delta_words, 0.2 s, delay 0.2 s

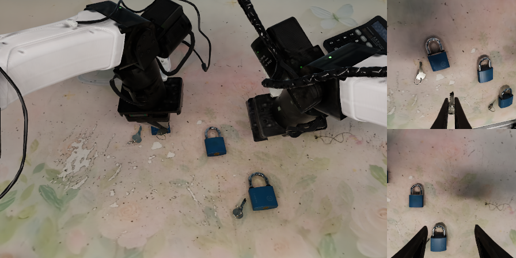R 134 607 417, -8 92 39, 98 0 19, 68. L -64 632 439, 15 99 7, 99 -15 -8, 9. Camera 716, -1 83 56, 100 1 0

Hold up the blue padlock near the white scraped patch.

R left 52 down 24 away 7 tipaway 1 cw 2 open 1 L left 8 up 57 near 26 tipnear 1 cw 1 tipright 10 close 7
